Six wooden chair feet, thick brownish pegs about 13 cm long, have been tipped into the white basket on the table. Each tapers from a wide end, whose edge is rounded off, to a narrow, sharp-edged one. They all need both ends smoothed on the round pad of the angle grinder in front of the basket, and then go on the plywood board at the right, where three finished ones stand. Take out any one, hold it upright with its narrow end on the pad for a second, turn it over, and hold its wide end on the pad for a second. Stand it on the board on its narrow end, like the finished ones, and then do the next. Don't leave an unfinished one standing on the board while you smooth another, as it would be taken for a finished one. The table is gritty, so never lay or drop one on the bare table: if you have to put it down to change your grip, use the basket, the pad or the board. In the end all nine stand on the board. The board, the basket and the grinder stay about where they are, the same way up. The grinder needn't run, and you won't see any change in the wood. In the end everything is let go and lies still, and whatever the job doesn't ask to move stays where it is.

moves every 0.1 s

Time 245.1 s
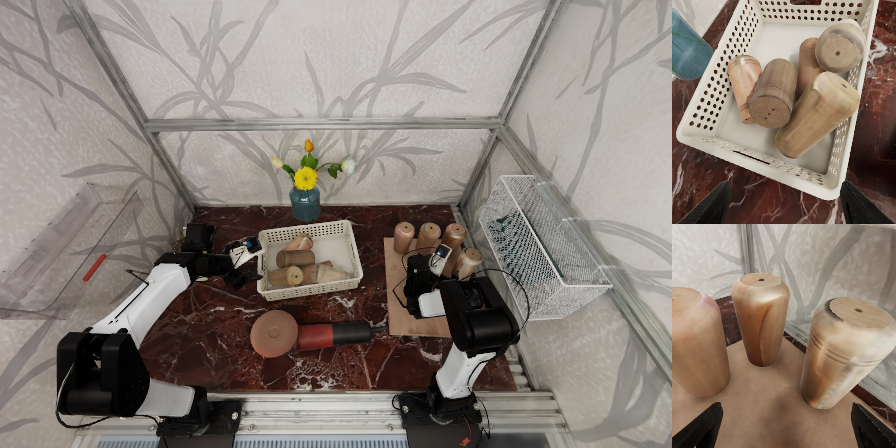C550 R586694377566527570574493433094 L443679364552574543542522412078

R476477500496474500500 L518505493491520521500
R475478499496474500500 L517506493491520521500
R475478499497474499500 L516507492490520520500
R475479498497474499500 L515507492491520520500
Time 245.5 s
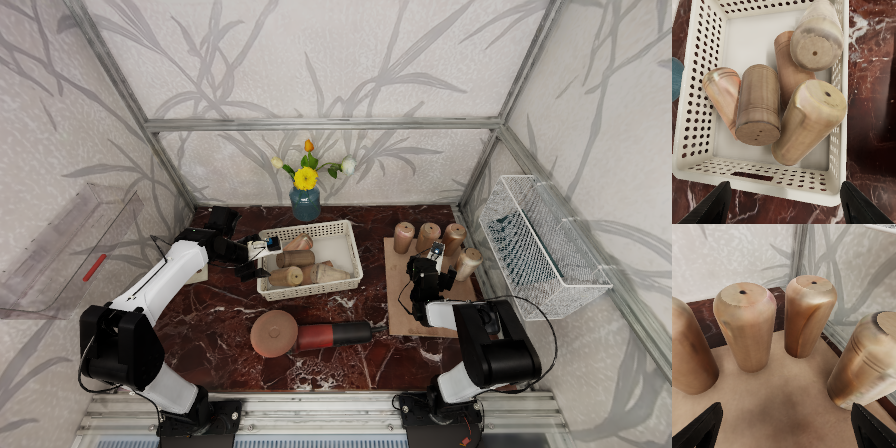C550 R577691377543534584590493456094 L450678366545584530519524405078

R475480497497474498500 L514508491491520521500
R473480496498474498500 L513509491491520521500
R472480496498473497500 L513509491490521521500
R471481495499473497500 L511510491490521521500
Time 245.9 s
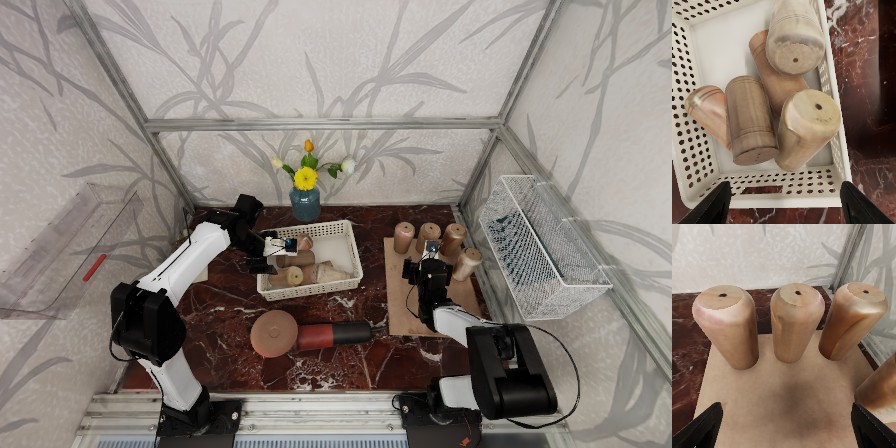C550 R569688376519539590598494482094 L457679367534592519495521402078

R471480495499473497500 L509510490490521522500
R470479495500472497500 L508512488490521522500
R469476495502472497500 L507512487490521522500
R469471497504472498500 L503521486490520521500
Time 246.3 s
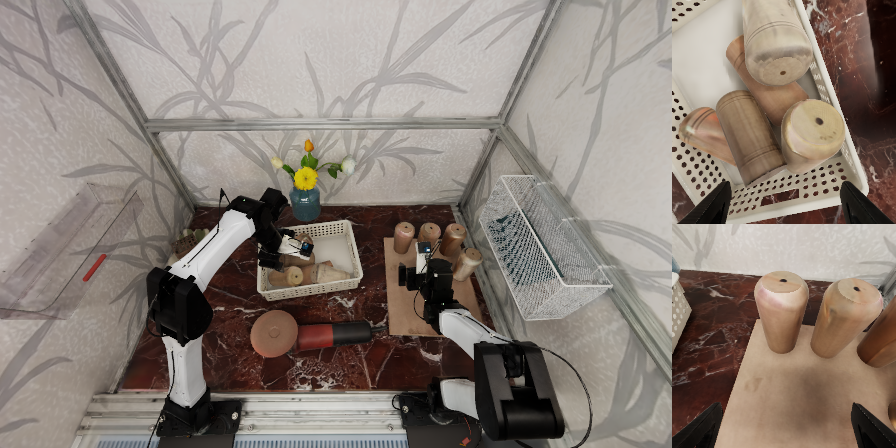C550 R560688373494545589599495509094 L463680369520597510472516405078

R468467498505472498500 L498528485490518520500
R468465497506472498500 L493524485491512515500
R467465495507472498500 L492514488493507510500
R467467492507471499500 L493505491495504506500
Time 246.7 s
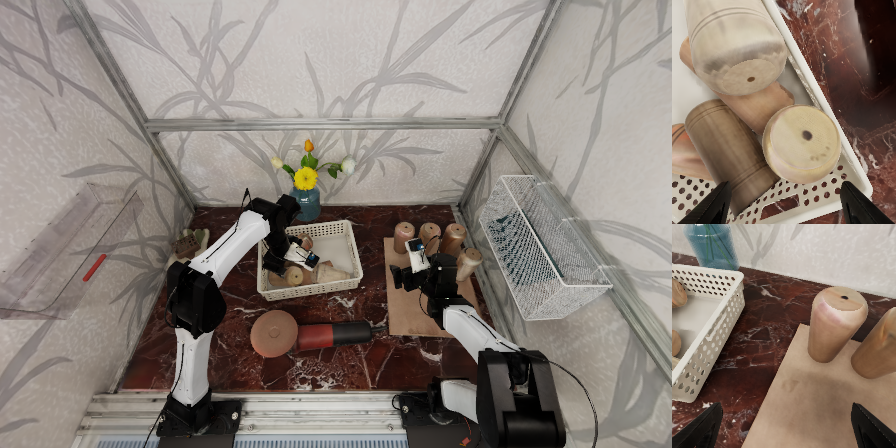C550 R550684370468546583593499536094 L463687367510599504461507408078

R467467490508471499500 L495501492496503505500
R468466487508472500500 L496502492496502504500
R467466485508472501500 L496503492496502504500
R470467482508473501500 L497505492496502503500
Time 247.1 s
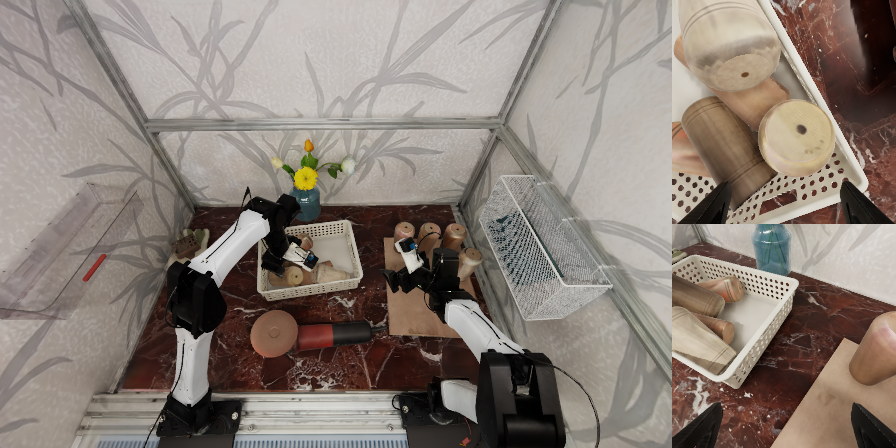C550 R540680366445545571580503560094 L462686366507600502459505409078

R474468482509476502500 L498504494497501502500
R478471483509479501500 L500502496
R486475488509486500500 L500501498
R489475491509489500500
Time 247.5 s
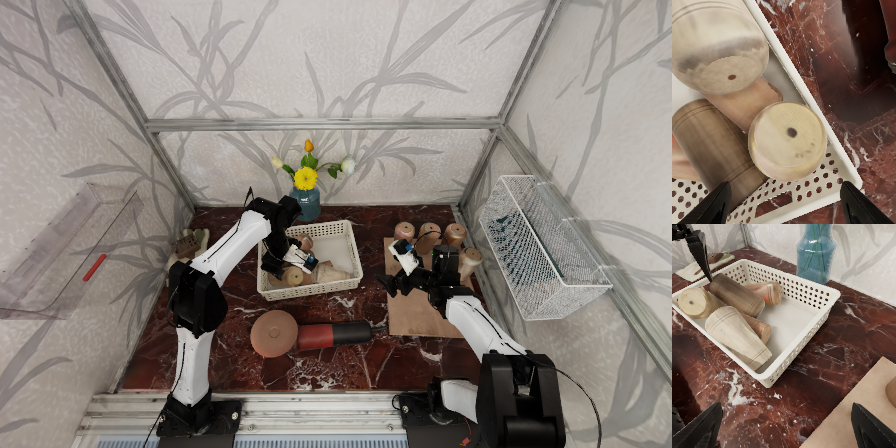C550 R534677361431542559567507574094 L461687365506600500459503409078

R491476492509490500500
R491475493509491500500
R492475494510492500500
R492477495510492499500
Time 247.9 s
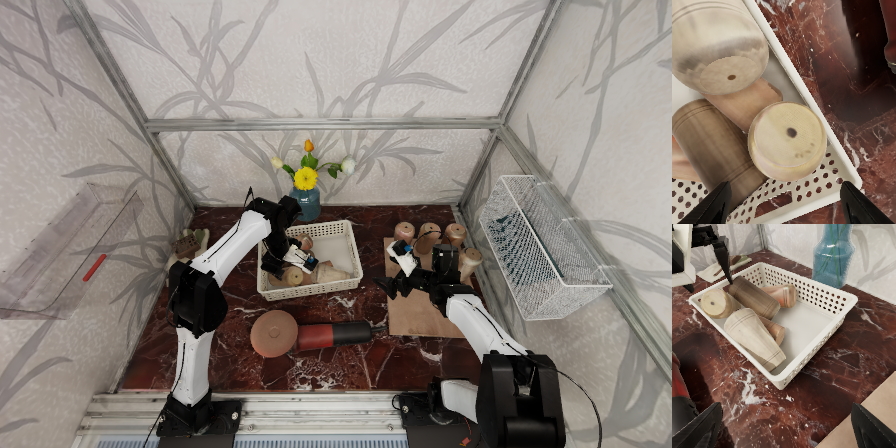C550 R532675358425541553561509579094 L461687365506600500459503409078

R493477495509493499500
R493477496509493499500
R494478497509494499500
R496481498509495499500
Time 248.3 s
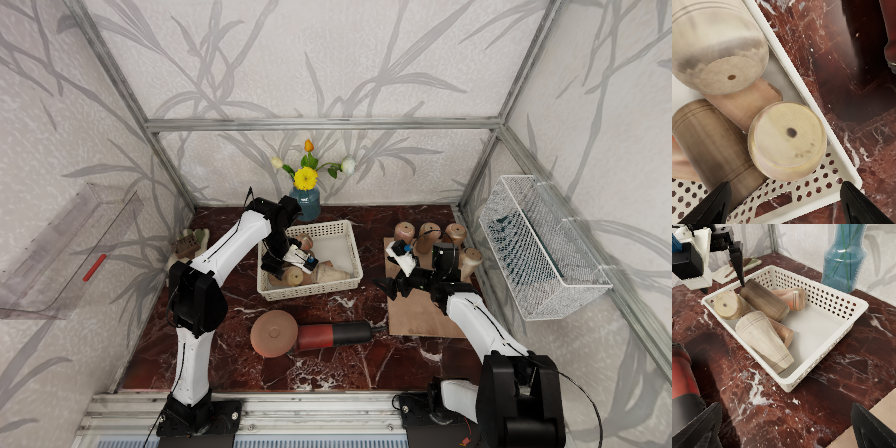C550 R530674357422539549557509582094 L461687365506600500459503409078

R497483499509497499500
R498483501509498498500
R499484501509499498500
R499484501509499498500
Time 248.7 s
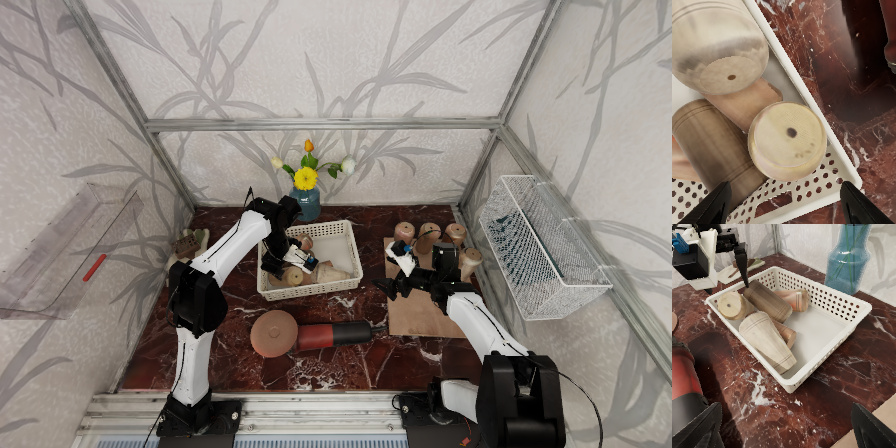C550 R530673356421539548555508583094 L461687365506600500459503409078

R499485502508499498500
R499487502507499499500
R500493502504500499500
R501498501
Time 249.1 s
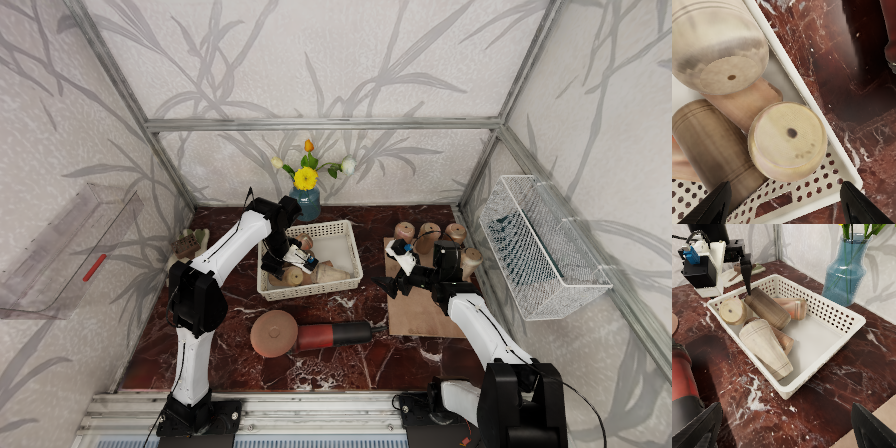C550 R529670356421536550554503584094 L461687365506600500459503409078

hold
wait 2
L500512500497505499494
L500522500494509499494
L501522500494509499500
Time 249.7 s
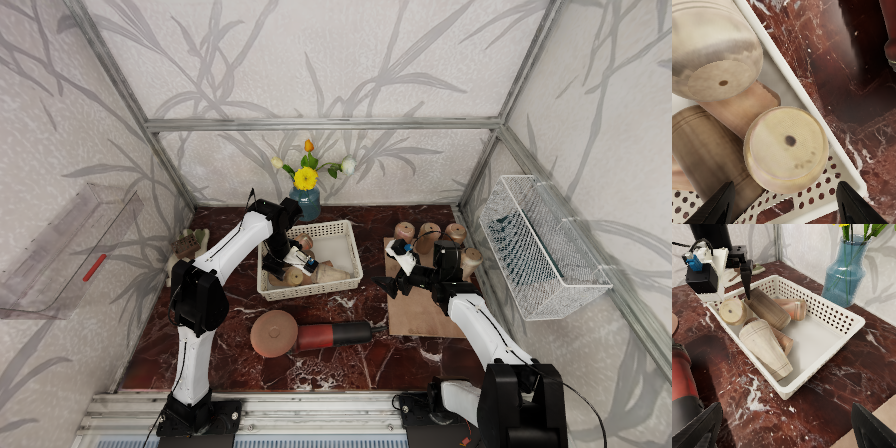C550 R529669356421536550554502584094 L462690365506600497455500411073

L501523499496507498500
L500518499498504498500
L500514500500503498500
L501509503501502497500
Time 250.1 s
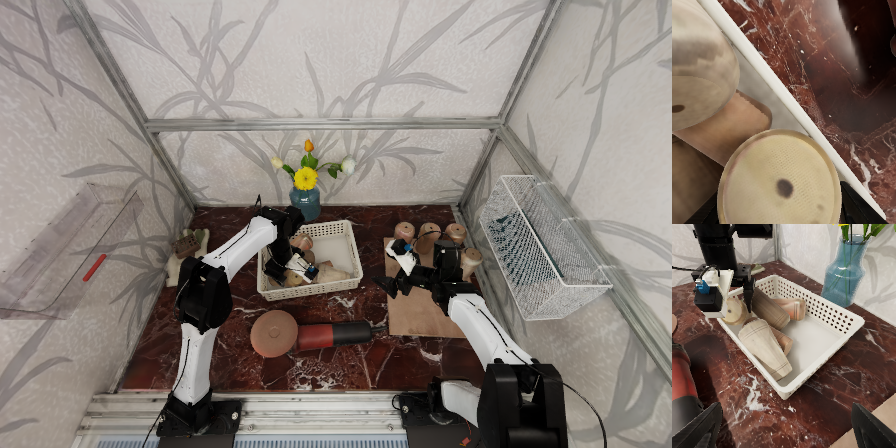C550 R530669357422536550555502584094 L462698364505600493451496413073

L501507503501501497500
L501505503
L500505501
L500505500
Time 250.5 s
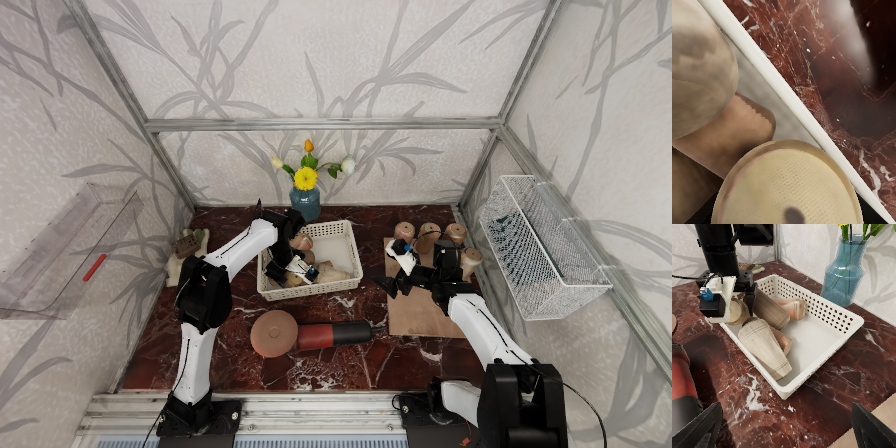C550 R530669357422536550555502584094 L462701365506600494451498413072

L500505499
L500504498
L499503498
L499503498
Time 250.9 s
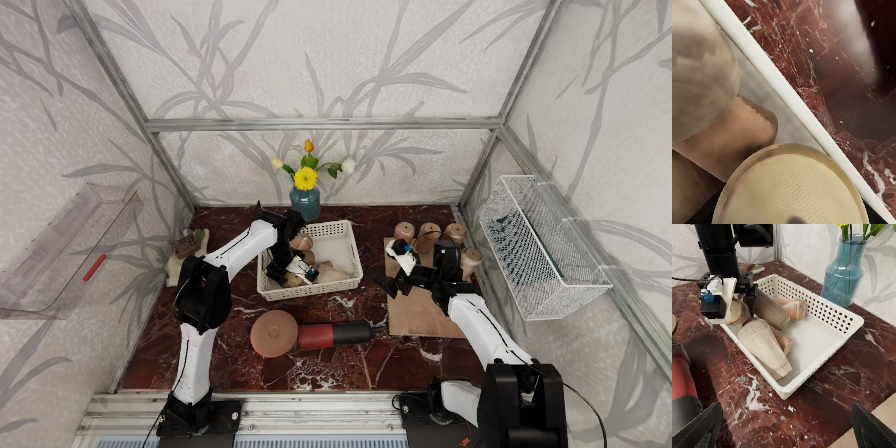C550 R530669357422536550555502584094 L462701365507600495450499413072

L499502498
L499502498
L499502498
L499502498
L499502498
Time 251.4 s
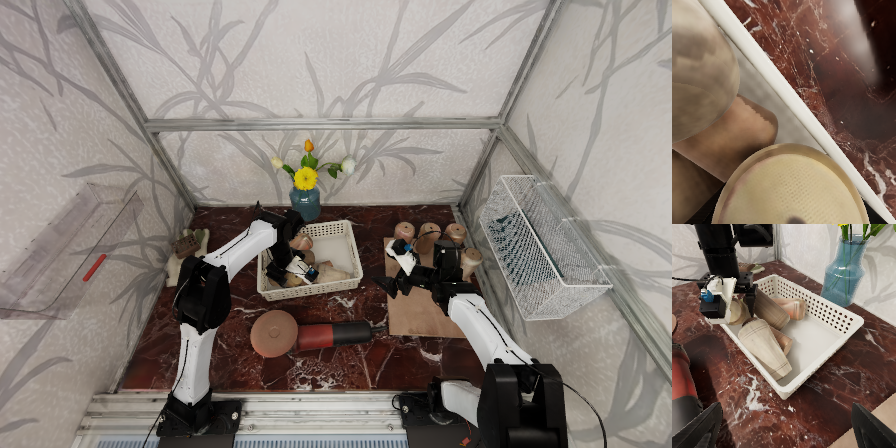C550 R530669357422536550555502584094 L462701365508600495450499413072

L499502498
L498502498
L499502498
L499502498
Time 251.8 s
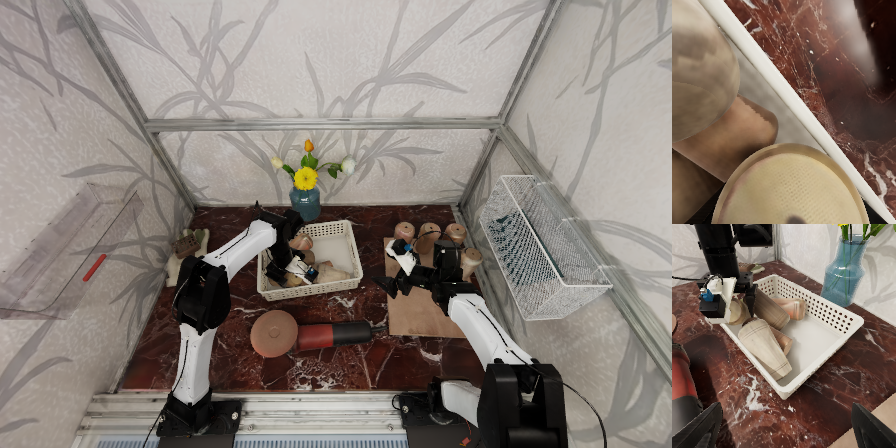C550 R530669357422536550555502584094 L462702365508600495450500413072

L498502498
L498502498
L498502498499500501460
L498502498499500501460
L499500499499500501460
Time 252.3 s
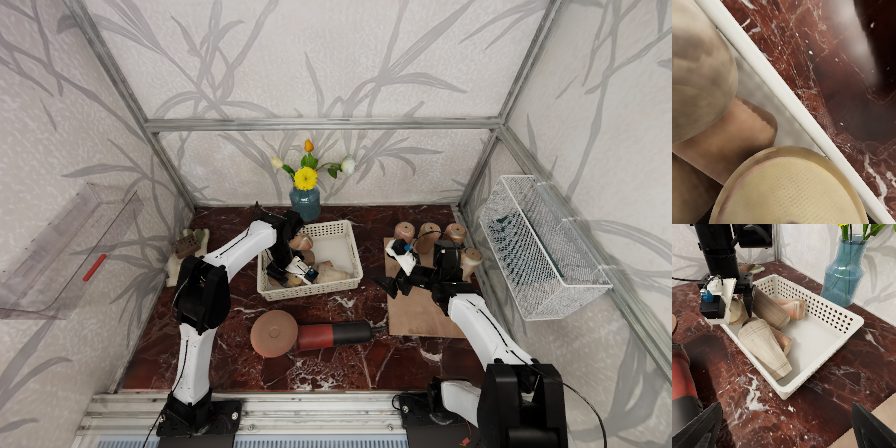C550 R530669357422536550555502584094 L462702365508600495450500413062

L499500499500500501460
L498486498500500501460
L498471497
L498456495
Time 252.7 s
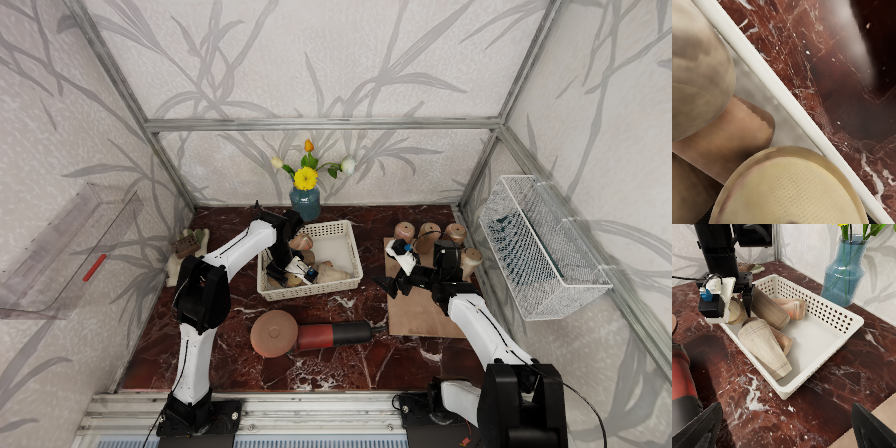C550 R530669357422536550555502584094 L462700364508599493450498413062

L498455496
L499450497503496497490
L498446496505493494490
L499445497506491493490
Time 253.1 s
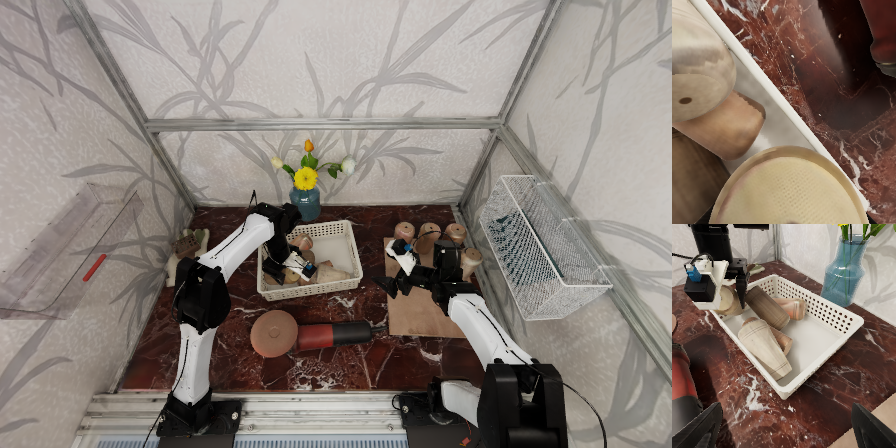C550 R530669357422536550555502584094 L461693362507599490452494412062

L501436497510487487490
L504427497514483483490
L507423496515480478490
L510426496515479476490
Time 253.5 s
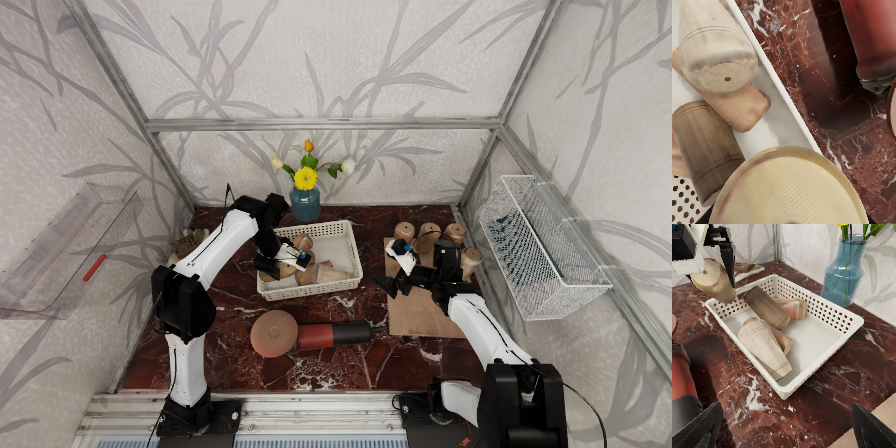C550 R530669357422536550555502584094 L460679360520598498467504406062

R488497504501492500500 L515435498514480474490
R476493507502484501500 L518441500513481473490
R465490511503477501500 L521443502513482472490
R461488510504474502500 L523442505515483470490
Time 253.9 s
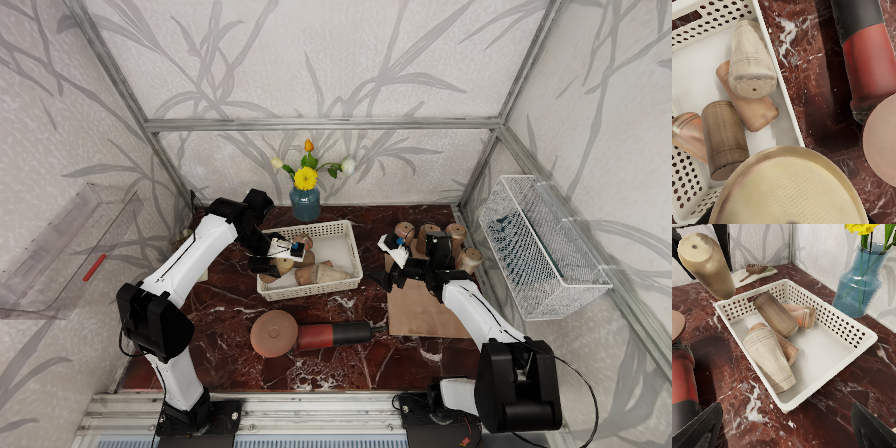C550 R523668360416536540543500590094 L462670357537593506487512402062

R459488507504473503500 L525440506516484468490
R459488504504472503500 L527438507516486466490
R457489503503472504500 L528437509516488465490
R457490502503472504500 L529437511516490464490
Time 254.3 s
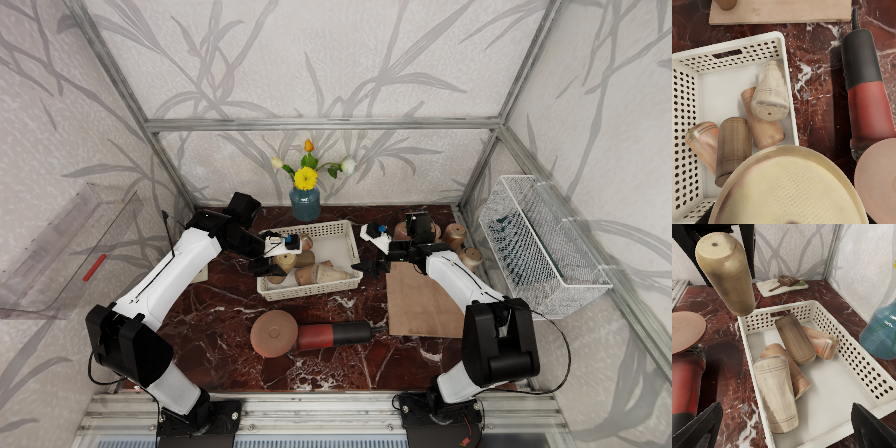C550 R511663365407533519518494598094 L467663355555582517506516402062

R456491500502472504500 L527445513516491464490
R456492498502473504500 L525451515516493464490
R470496494500480504500 L521453515516496471490
R472499490499481504500 L517454517518497473490
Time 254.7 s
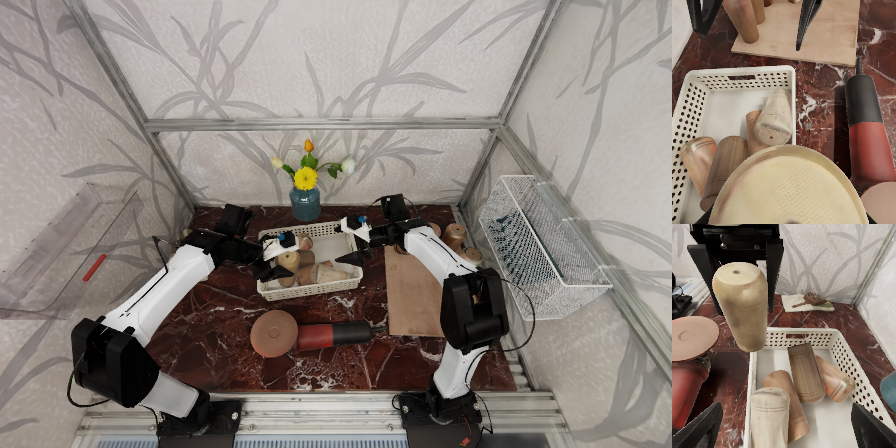C550 R498660367405530499495487599094 L471664356569568523520512403062

R473500490498482504500 L514454517519498474490
R471498494499482504500 L511456514519498475490
R472502490498484503500 L510454514519500477490
R478505487496487503500 L511450514520501479490
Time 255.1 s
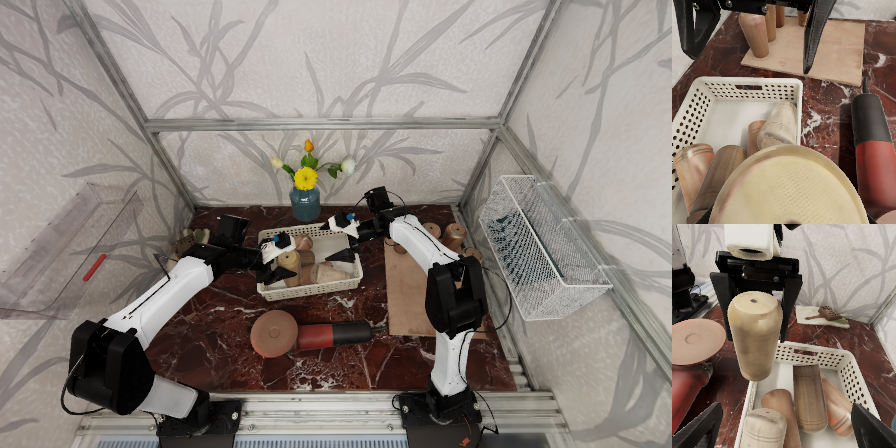C550 R490658367405528486480482596094 L471667358577558527527509404062

R483506488495490502500 L511448512521502481490
R486506491495491502500 L510448510520502483490
R488506493495493502500 L509448508520503485490
R489506493495493502500 L508448508519503487490
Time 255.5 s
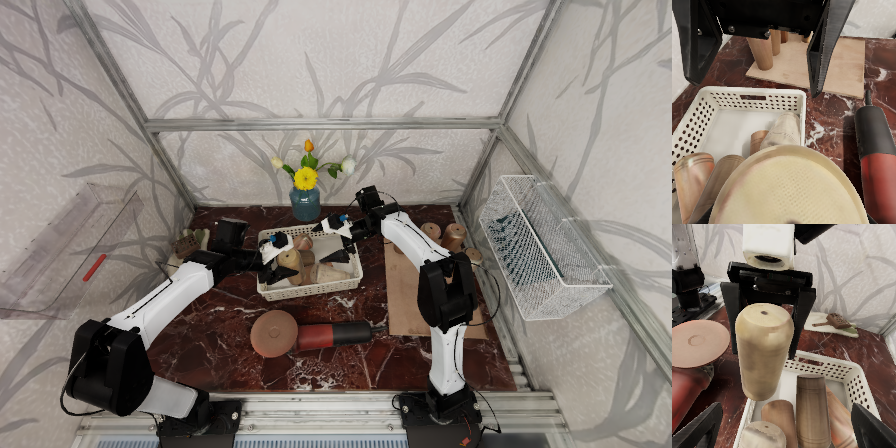C550 R486659366406528480474480594094 L472667359581551529529509405062

R489506492495494502500 L507450507519502487490
R488505494495494502500 L506452506518502488490
R489505494495494502500 L506454505518502488490
R492505495495495502500 L506452506518502489490
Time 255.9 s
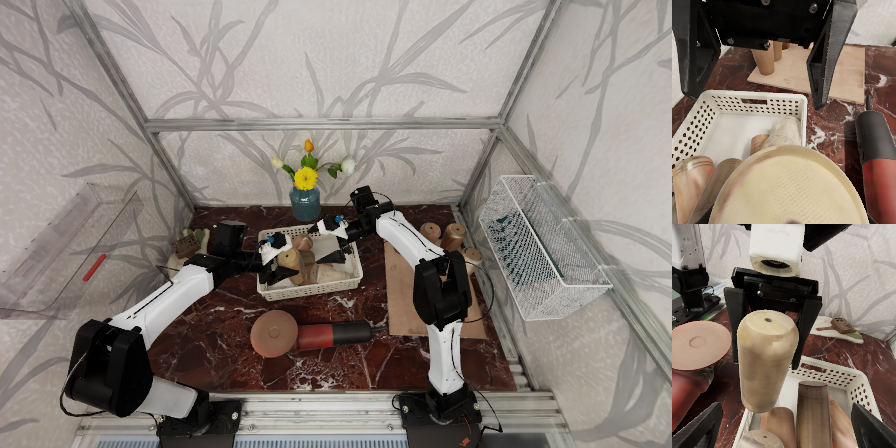C550 R483659365407528477470478593094 L472668359583547530530508405062

R495505495494496501500 L506450506518503490490
R498505495493497501500 L506449506518503491490
R498504495494497501500 L505450505518503492490
R498505495494498501500 L505450505518503492490
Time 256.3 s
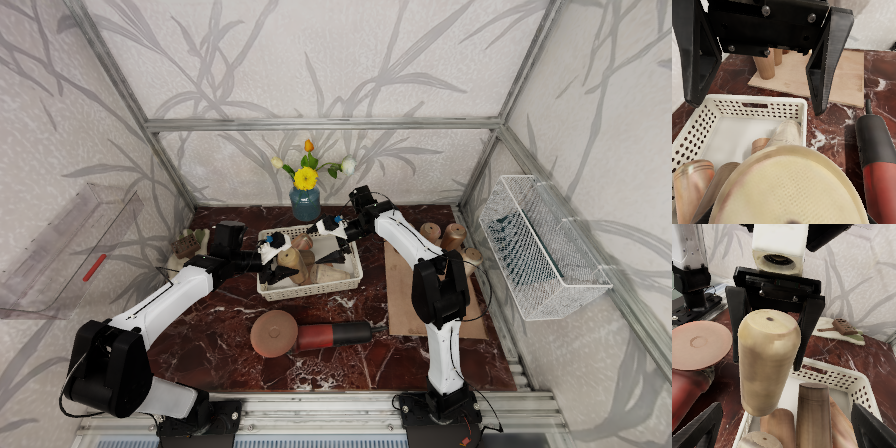C550 R483659365407528475469479593094 L473666359584544531530509405062

R498505496494498501500 L505454505517502493490
R498505497494498501500 L504463507514501495490
R498504497496499501500 L503475507510501497490
R499501498 L502488506506500499490
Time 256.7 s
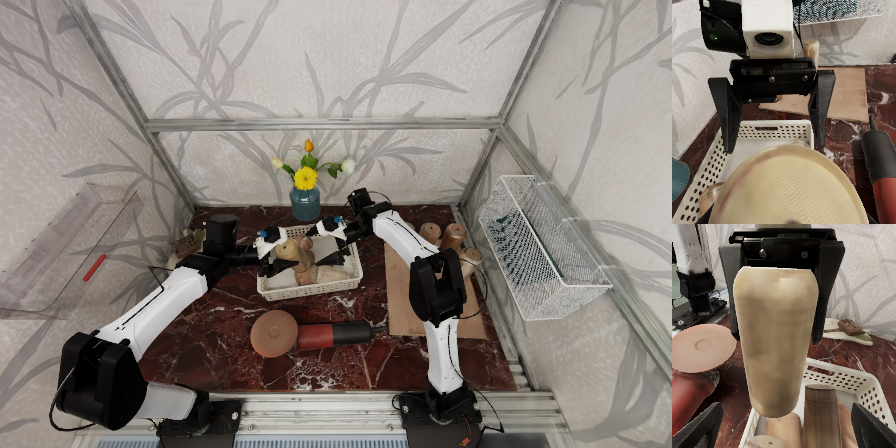C550 R482661365407526473468483593094 L474655360587535534529519406062

R500498498 L501498504
L500503502
L500504502
L500504501
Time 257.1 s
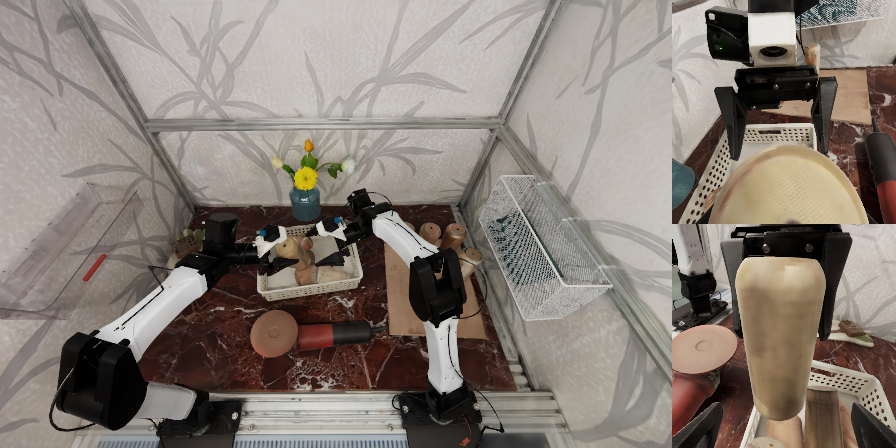C550 R482661364407525472468483593094 L474654361588534534529520406062

R500497499 L500504501
R500496500 L500504501
R500495499 L499504501
R500495499 L499504501
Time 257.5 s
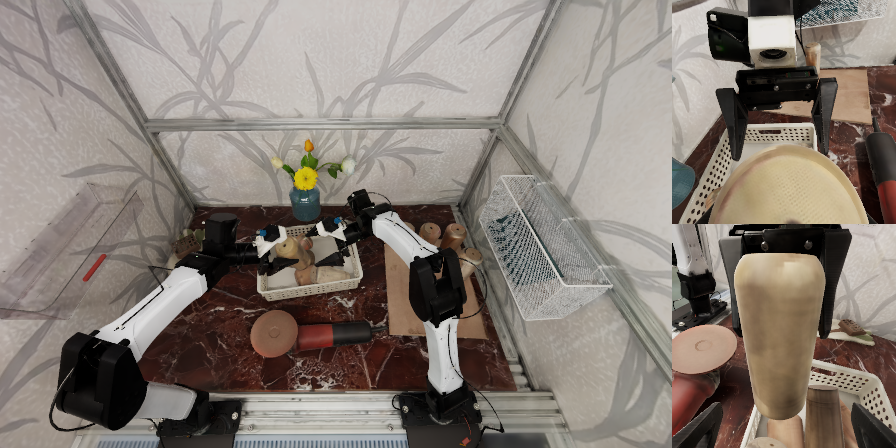C550 R482661364407525473468484593094 L474654361587534535529521407062

R501495499 L499504501
R501497499 L500503500
L500503500
L500503500
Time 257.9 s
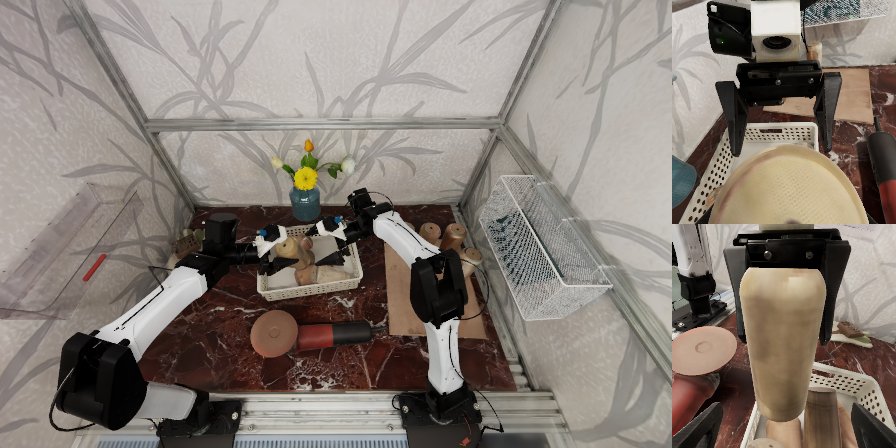C550 R482660364407525473468482593094 L474654361587535535530521407062

L500503500
L500503500
L500503500
L500503500
L500502500
L500503500
L500502500
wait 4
R489502496499500498500
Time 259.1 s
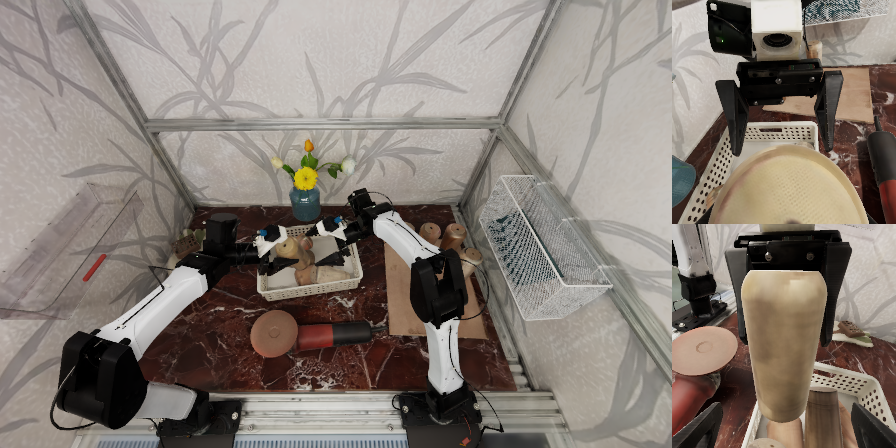C550 R482660364407525473468483593094 L474655361587535535529521407062

R481503492499501497500
R475504490500501496500
R481499494501502497500
R484496501502503499500
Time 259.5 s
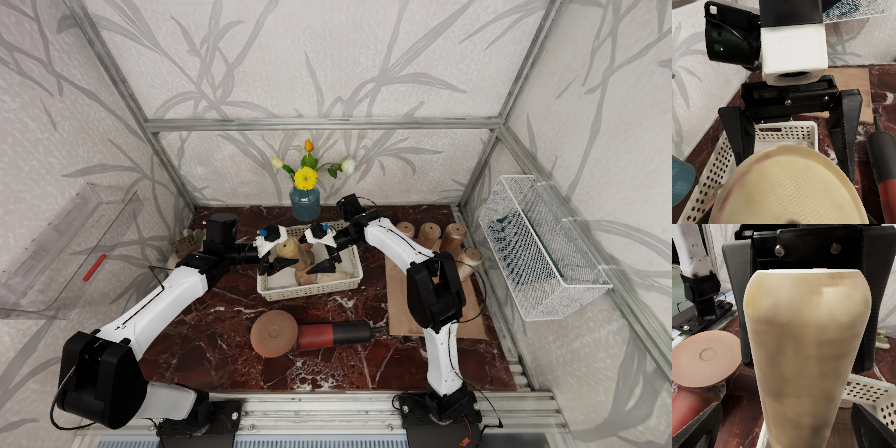C550 R476663359409528470465487593094 L474655361587535535529520407062

R487498504502503500500
R488500504501503500500
R488500503
R488499501
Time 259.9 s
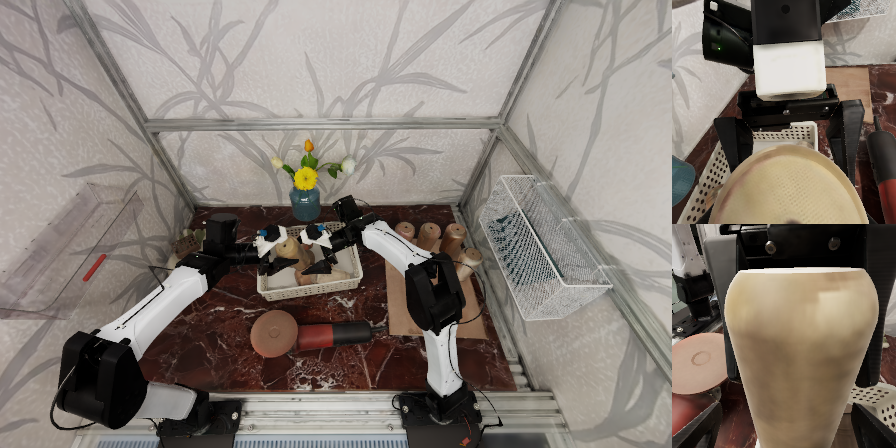C550 R473664359408528471467487593094 L474655361587535535529520407062

R491498502
R492497503
R491497503
R491498502
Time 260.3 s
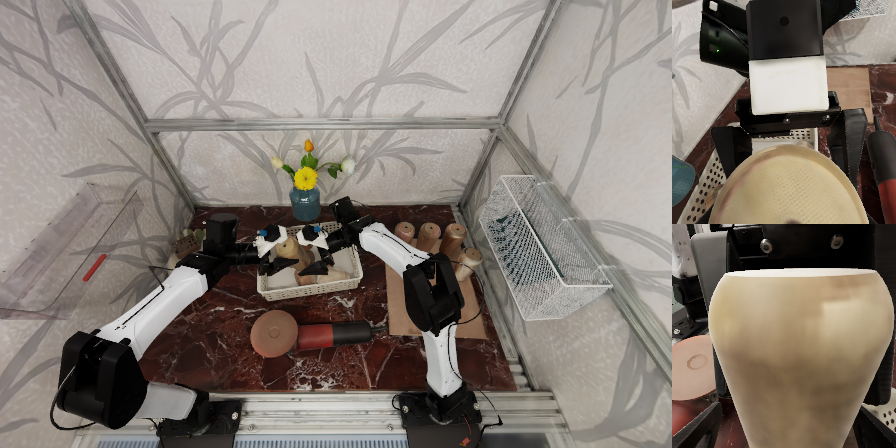C550 R471664358408528472467487594094 L474655361587535535529520407062

R493498502
R495497503
R497496504
R498497504
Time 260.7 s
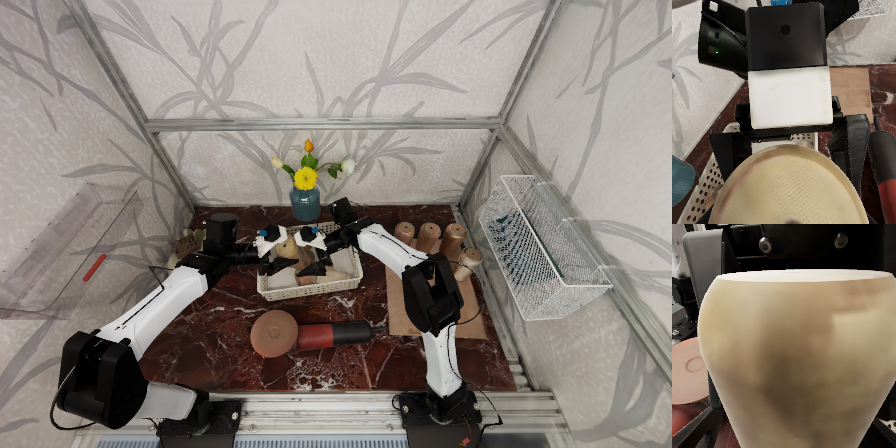C550 R469664358408528472467487594094 L474655361587535535529520407062

R498497504
R498497503
R498497503
R499497502
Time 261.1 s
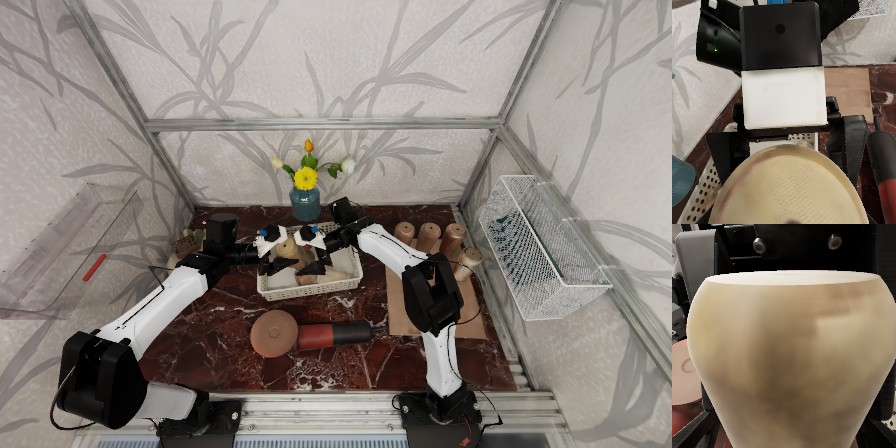C550 R469664359408528473468486594094 L474655361587535535529520407062

R499498501
R499498500
R500498500
hold
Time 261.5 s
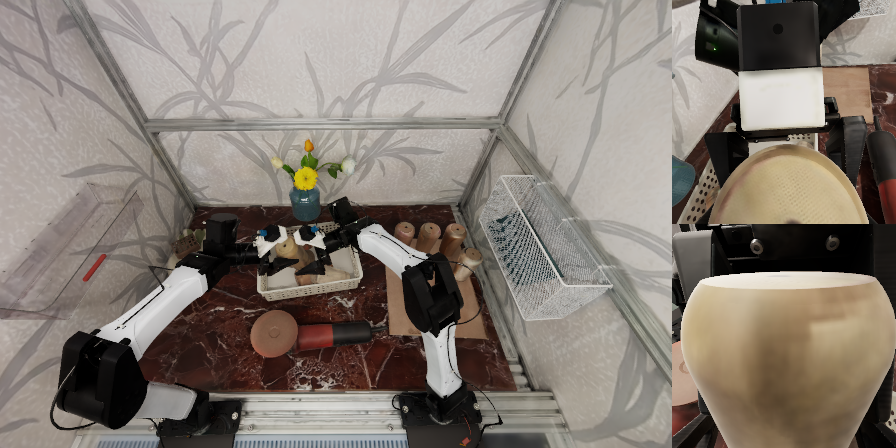C550 R469664359408528473469486594094 L474655361587535535529520407062

hold
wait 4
R500500500501500500460
R500499500501500500460
R500499500501500500460
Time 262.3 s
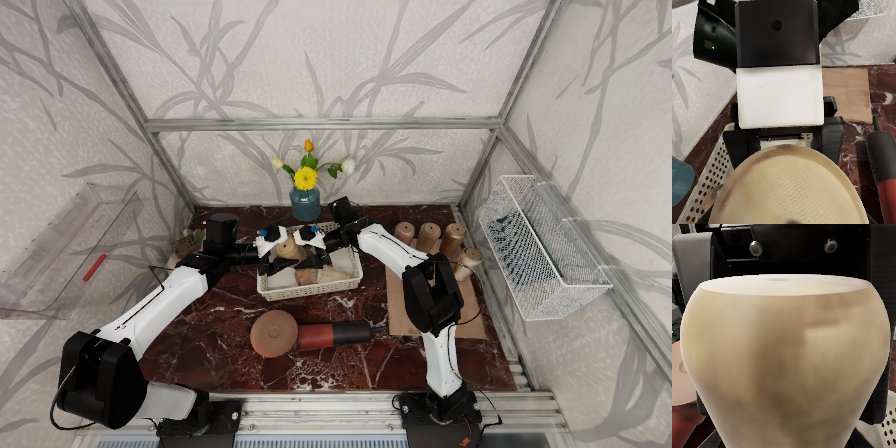C550 R469664359408528474469485594059 L474655361587535535529520406062

R500500499500500500460
R500500499500500500460
R500500499500500500460
hold
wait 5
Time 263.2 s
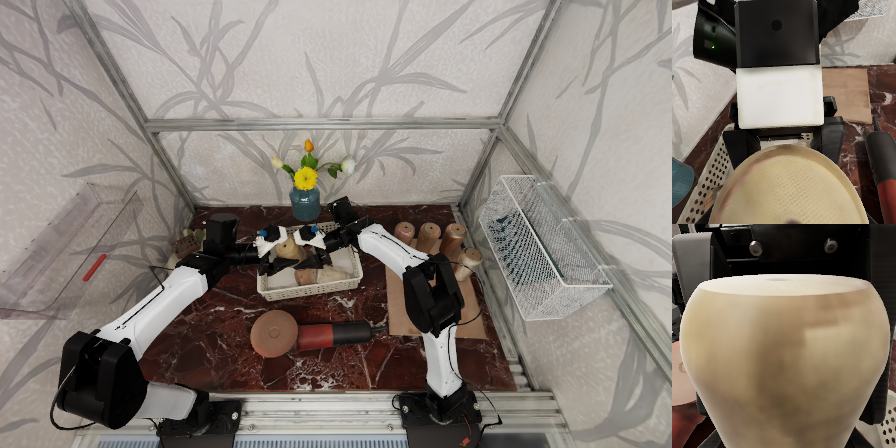C550 R469664359408529474469485594059 L474655361587535534529520406062

hold
L500501500500500500534
L499500500500500500534
L499501500500500500528
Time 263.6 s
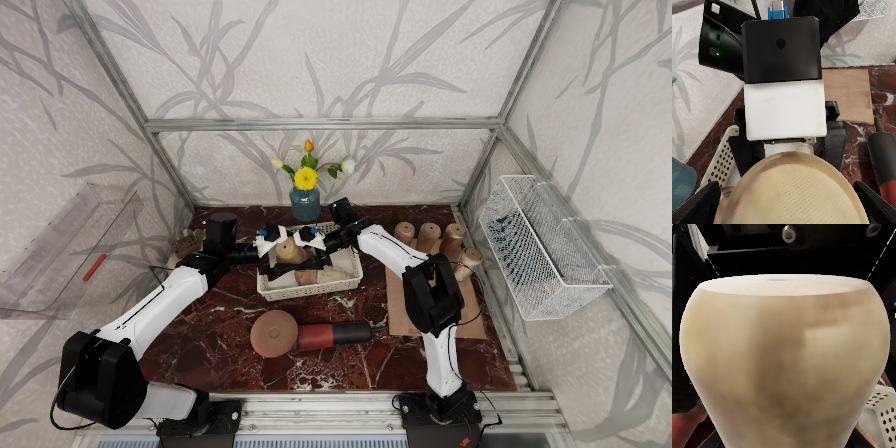C550 R469665359408530474469486594059 L474654361587534535529522407094

R499496501 L499502499
R500495501 L486498494498496500500
R500495501 L472493489498492500500
R500495501 L461488484497489500500
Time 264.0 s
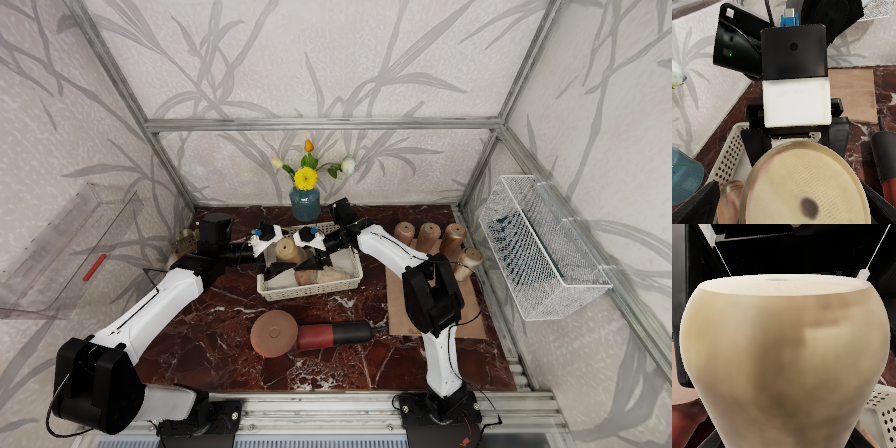C550 R469665359408530474469486594059 L469652361586533539533523409094

R500496501 L469492484497491500500
R496495488498494503490 L470504486494490499500
R492494474496489504490 L466519488490488499500
R489494462494485504490 L458525489488485498500
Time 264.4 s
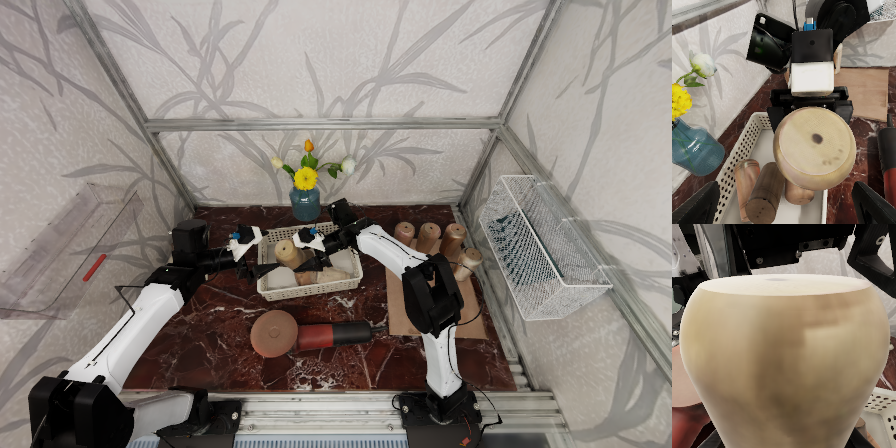C550 R468664356409528470465488593059 L458650358581532550544523413094

R488495455492483505490 L461529493489486498500
R489497454491483504490 L469535496490488498500
R491499455490483504490 L474542500490489498500
R495500468492488503490 L482534501492492498500
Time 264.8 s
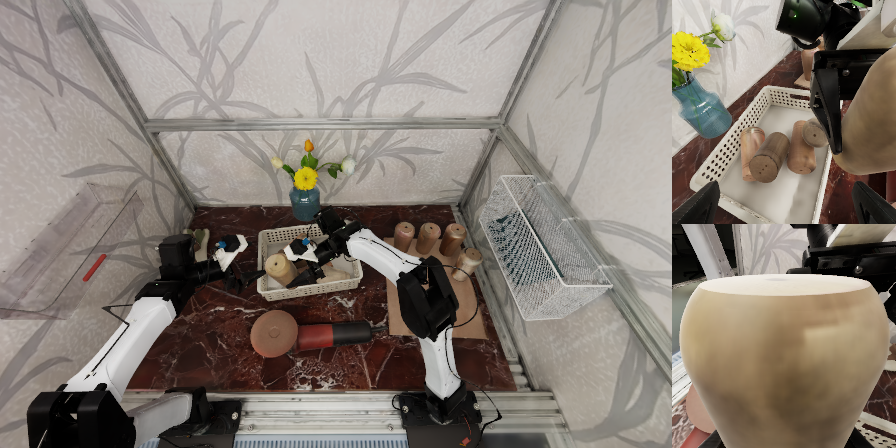C550 R464662342414524454451491587059 L448659358574536557555516418094

R495501468491488504490 L480531502494491498500
R495504466489487503490 L476532503495490499500
R494505460487485503490 L471540503493488499500
R494506467488488502490 L478533502493490499500
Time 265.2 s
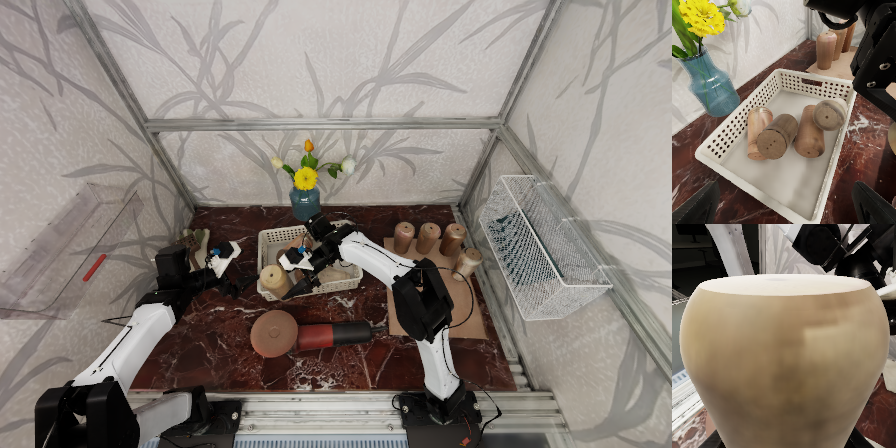C550 R462660332420519443441492581059 L441667359569537562563512423094

R496513469488489502490 L477532501493489499500
R497518472487490502490 L474533499493488499500
R497524470486490501490 L469537498491486499500
R498525476486492500490 L475532498492488499500
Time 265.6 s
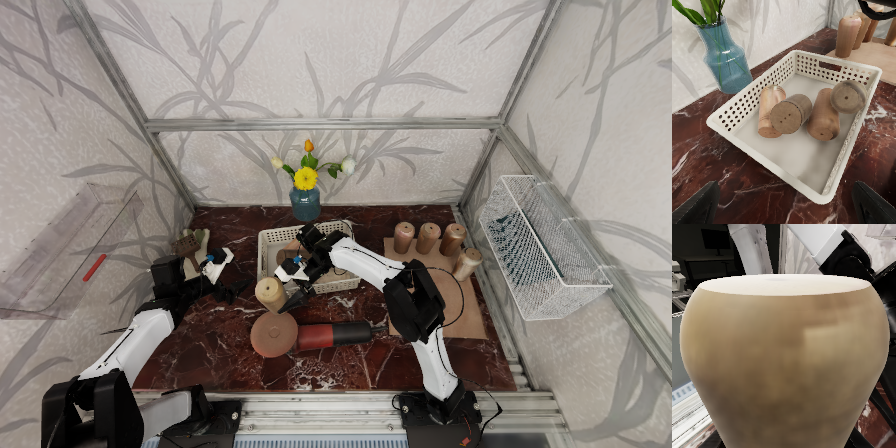C550 R461663324425513435434494575059 L433675359562540568571509430094

R500519482488494499490 L479528498492490500500
R502512491490497499490 L481526497493491500500
R503509496491499499490 L481526496492491500500
R502506497492499499490 L484526495492492499500
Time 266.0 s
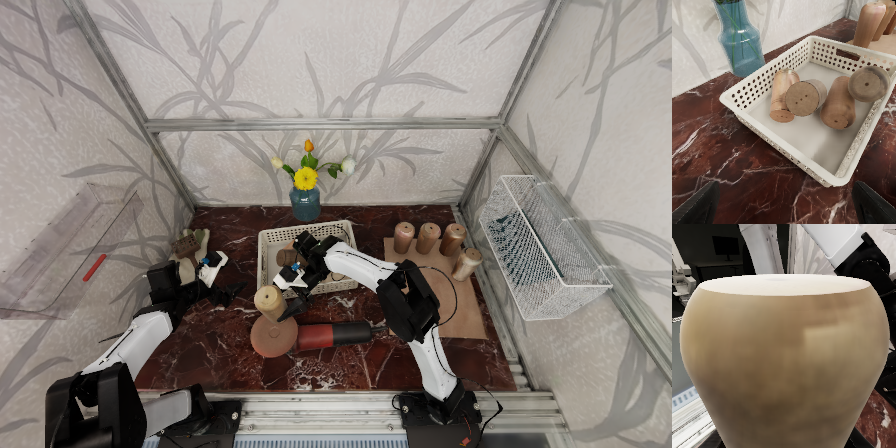C550 R460665321428511432431496572059 L427680359556543571576506436094

R502507497492499499490 L487523495493493499500
R502507498492499498490 L489520496494494499500
R502507499493500498490 L490519496494495499500
R501506499495500498490 L491518496494495499500
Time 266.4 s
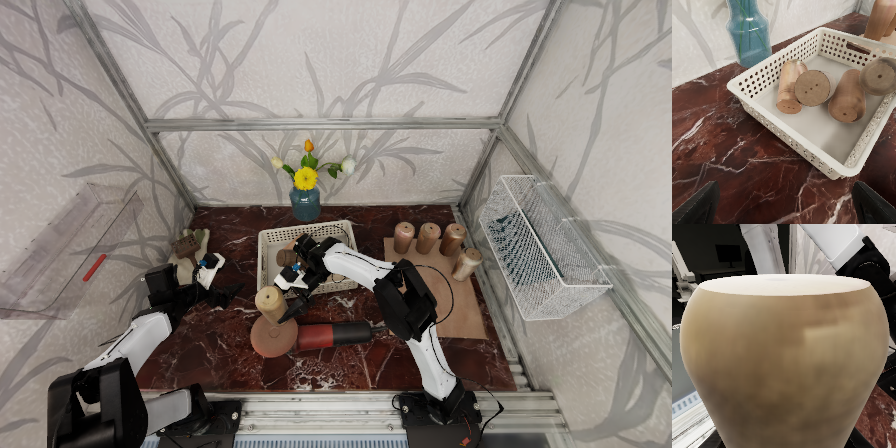C550 R461666321428508431431500572059 L424683359553544572579505439094

L491518495494495499500
L492518494494495499500
L494517495494496499500
L496515495495497499500
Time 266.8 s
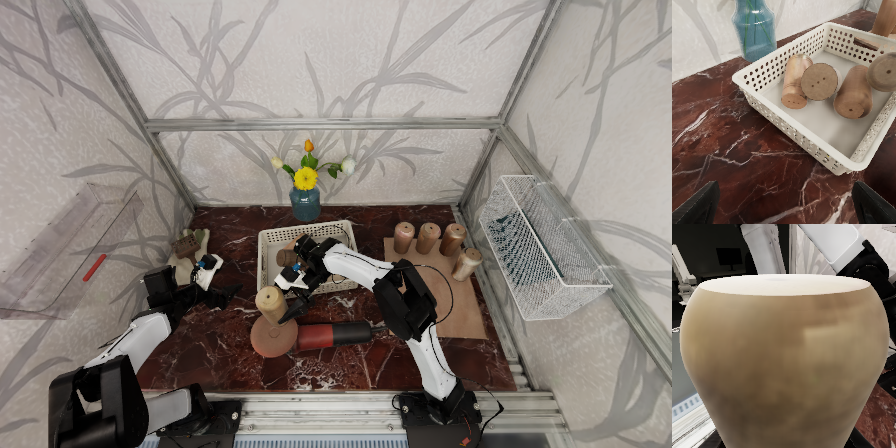C550 R461666320428507431431501572059 L422685359551545573580505441094

L497514495495497499500
L498512495495497499500
L498512495495498499500
L498512495495498499500
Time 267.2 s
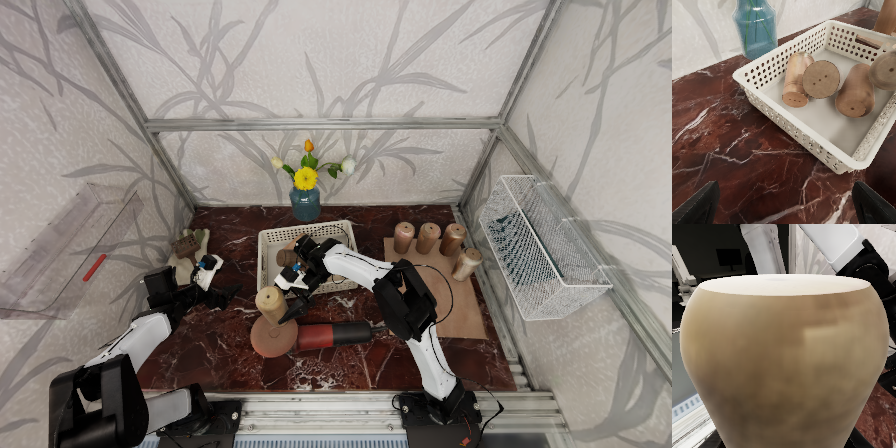C550 R461667321428507431431502572059 L422686359550546573581504441094

L499511495496498499500
L499508496496498499500
L500504498
hold
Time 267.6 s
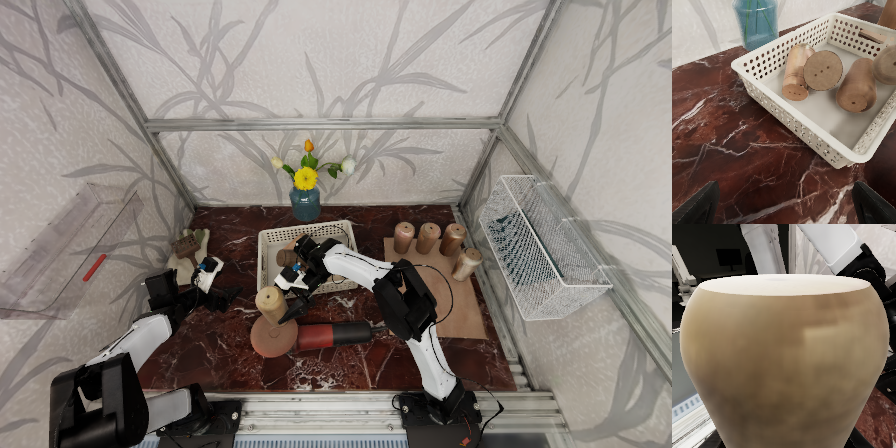C550 R461667321428507431431502572059 L421688358549548572582502443094

hold
hold
hold
hold
